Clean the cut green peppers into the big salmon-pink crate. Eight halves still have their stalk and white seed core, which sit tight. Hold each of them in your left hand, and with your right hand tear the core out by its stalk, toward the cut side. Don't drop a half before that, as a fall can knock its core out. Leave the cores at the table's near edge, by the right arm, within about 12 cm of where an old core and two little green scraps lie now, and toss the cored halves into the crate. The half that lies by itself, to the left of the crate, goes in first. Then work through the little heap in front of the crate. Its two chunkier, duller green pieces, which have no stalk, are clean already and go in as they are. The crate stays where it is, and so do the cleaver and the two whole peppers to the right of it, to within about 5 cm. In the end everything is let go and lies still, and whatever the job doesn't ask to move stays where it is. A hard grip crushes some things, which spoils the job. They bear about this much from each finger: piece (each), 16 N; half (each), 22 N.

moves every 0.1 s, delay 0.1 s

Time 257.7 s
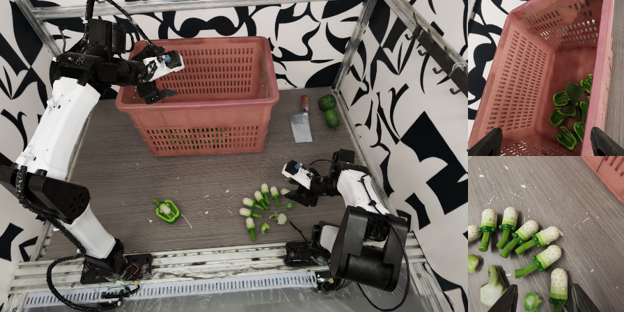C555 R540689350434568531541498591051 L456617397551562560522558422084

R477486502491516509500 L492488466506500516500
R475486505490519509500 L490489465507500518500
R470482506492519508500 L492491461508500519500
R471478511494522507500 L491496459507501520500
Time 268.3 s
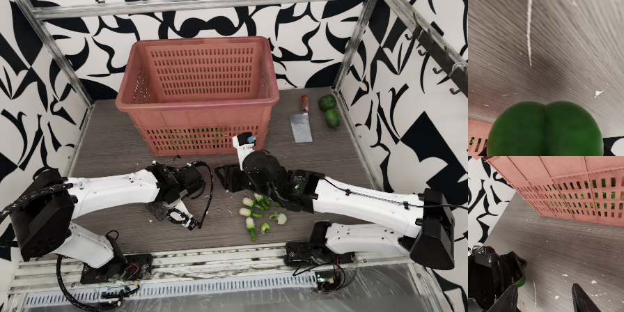C555 R491657349435549558576546546051 L441696341467589530436503423066

L515476507501499478500
L520475513502499473500
L526476515502500472500
L530477517501500471500
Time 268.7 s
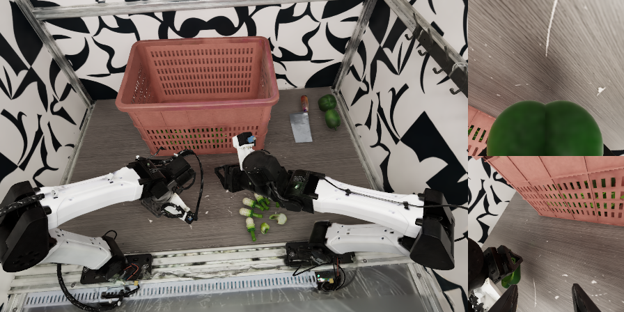C555 R491657349435549558576546546051 L442690342484594530441515421066

L533475518502501469500
L535472520502501467500
L537467522503501466500
L539465523503501465500
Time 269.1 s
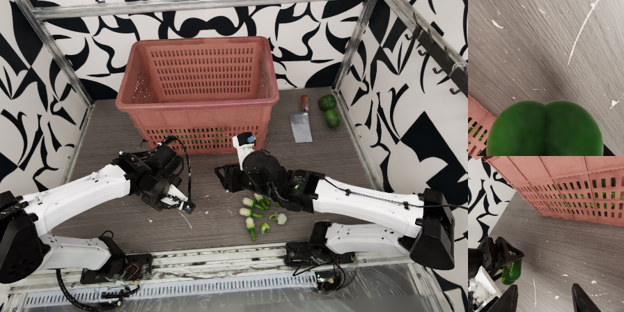C555 R491657349435549558576546546051 L446688346505596527449526418066

L534469519499480466500
L529473515495460466500
L524476511490442467500
L520477511486431466500
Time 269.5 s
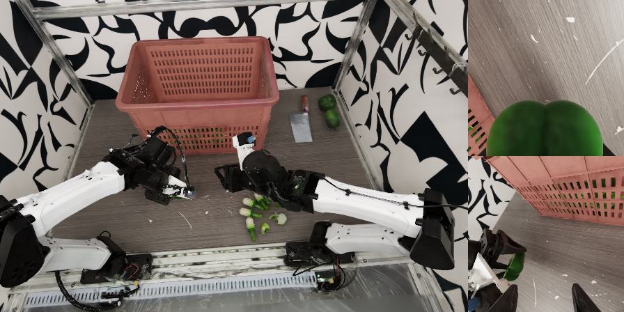C555 R491657349435549558576546546051 L450686348518595525474530408066

L517477511485426466500
L516477512484423466500
L515478512484422466500
L515478512483421466500
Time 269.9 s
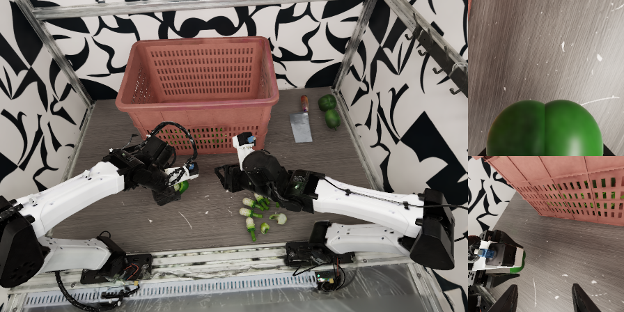C555 R491657349435549558576546546051 L451686347521595524554510416066

L515478513483421467500
L514478513483421467500
L514478513483420467500
L514478513483420467500
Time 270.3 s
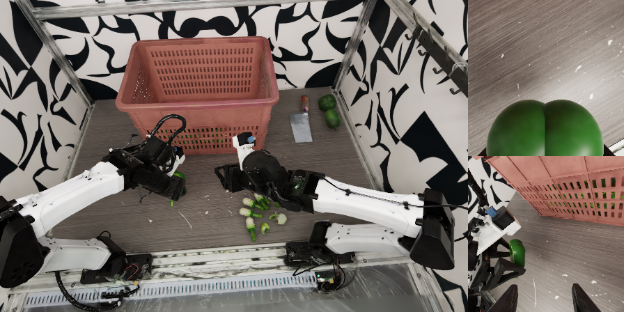C555 R491657349435549558576546546051 L451686347523594524596483477066

L518476517487441468500
L522473520493463468500
L526470523498480467500
L528469523500490467500
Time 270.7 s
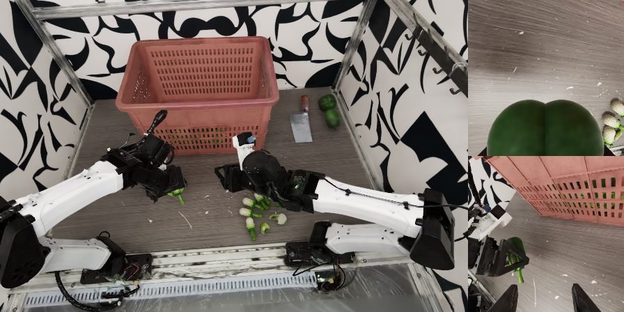C555 R491657349435549558576546546051 L453684349531592524588462529066

L530469521501496466500
L530470519501499466500
R496502499 L531472517500501467500
R493503497 L531472516500502467500
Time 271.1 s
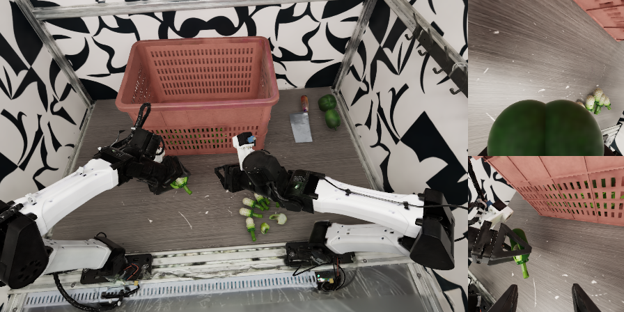C555 R491657349435549558576546546051 L457680354552582525573443537066

R488505495 L531472517500503467500
R484504494 L530472517499503467500
R483502495 L529471516499504468500
R484500497502502503500 L527469515501505471500
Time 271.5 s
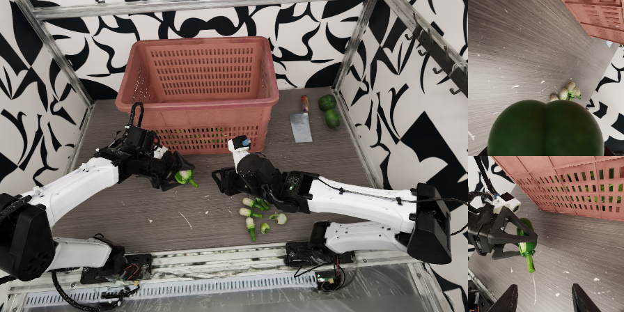C555 R487661347435551556576544547051 L463679358569569521557429543066

R487497498502503504500 L524470512502505474500
R491495499502503504500 L519472509504505479500
R492495500502503504500 L516473508503504481500
R492496500501503503500 L515474509503504482500
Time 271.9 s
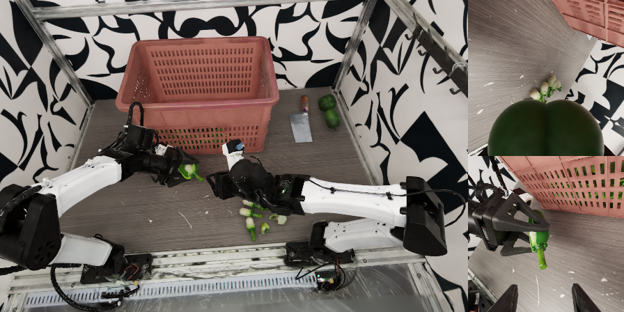C555 R485661346435550557576544547051 L467676360579558519545423544066

R490498498501502502500 L515475510502504481500
R489498498501502502500 L515476509502505481500
R491495499501502503500 L513477507503505483500
R493492500501502504500 L510477505505505486500
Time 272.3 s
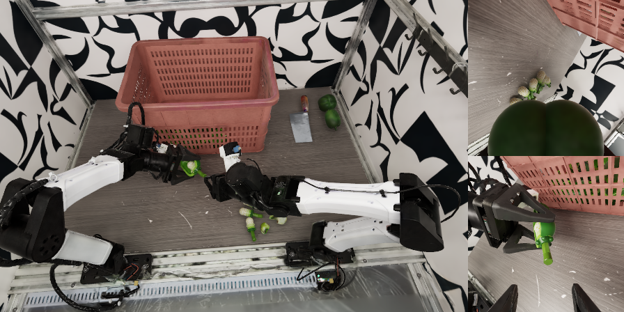C555 R483664345436552557577543547051 L469675362585550517537420548066

R495490501502502504500 L508477504506504489500
R495490501502502504500 L507479503506504491500
R495490501502501504500 L506481502506504492500
R495491500501501504500 L506482502506504492500
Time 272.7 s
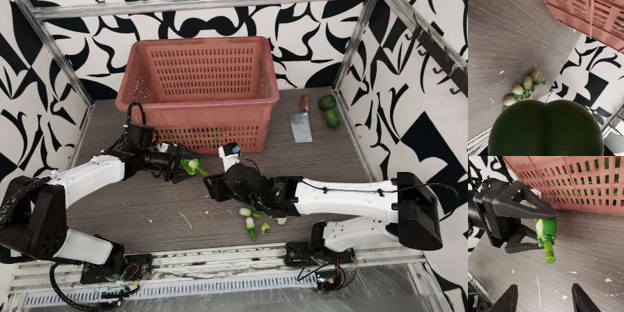C555 R482663345436550558577544546051 L470674362587546517534419547066

R496492500501501503500 L505484502506503493500
R497494500 L504487502505502495500
R498495501 L502492501503501497500
R499496501 L501495500
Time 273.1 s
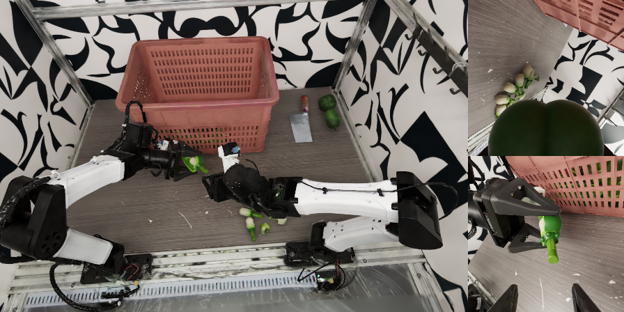C555 R481662345436549559576545546051 L471670363590541516531415543066

R499498501 L500497500
hold
hold
hold
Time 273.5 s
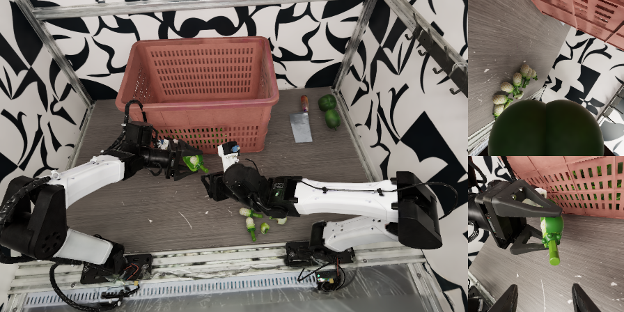C555 R481661345435548559576546546051 L471670363590540516530415542066

hold
hold
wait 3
R498504507499499502500
R496507514498497504500
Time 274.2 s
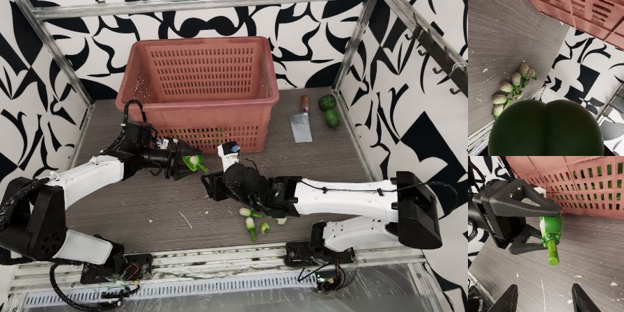C555 R481661346435548559576546546051 L471669363590540517530414542066

R494511517497496505500
R492515516497495505500
R489517509498494503500
R488518505499494501500
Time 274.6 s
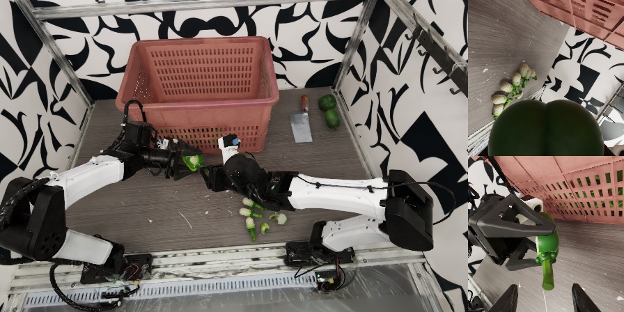C555 R479662352433546559574551544051 L471669363590540517530414542066

R492514500500495500500
R494512501500496499500
R496510502501497499500
R496512503500497498500
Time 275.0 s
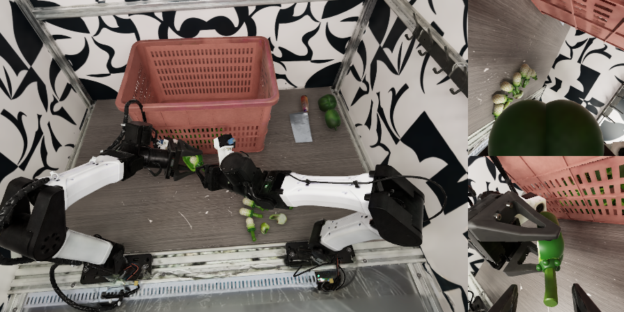C555 R475665354431545557572553546051 L471669363590540517530415542066

R495511504
R495509504
R494507504
R494503504
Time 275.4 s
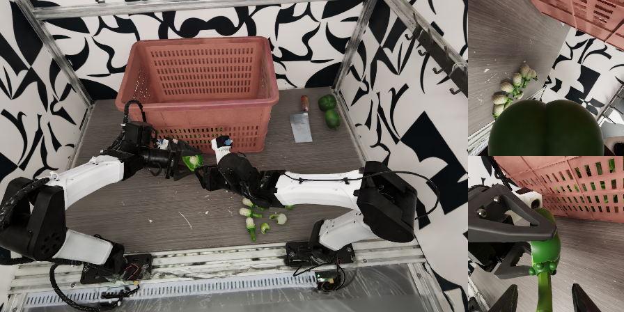C555 R474668355432547556573552545051 L471669363590540517530415542066

R495500503
R496498502
R498497501
hold
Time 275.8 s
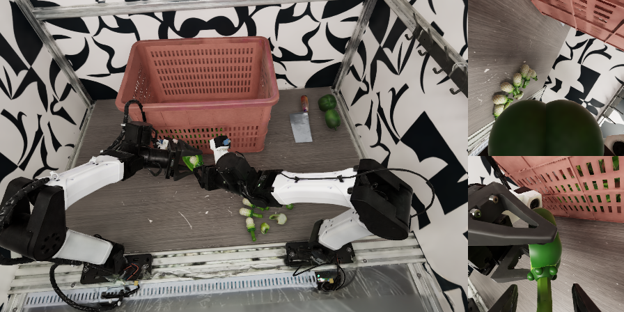C555 R473669356431547556572552546051 L471669363590540517530415542066

hold
hold
hold
hold
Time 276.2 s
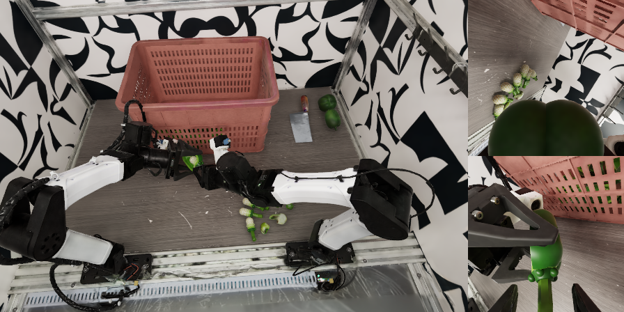C555 R473668356431546555572552546051 L471669363590540517530415542066

hold
hold
hold
hold
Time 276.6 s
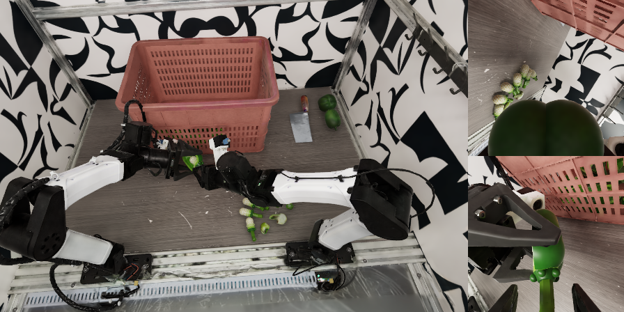C555 R473668356430546555571552547051 L471669363590540517530415542066

R500501500500501500460
R500501500500501500460
R500501500500501500467
R500501500500500500487
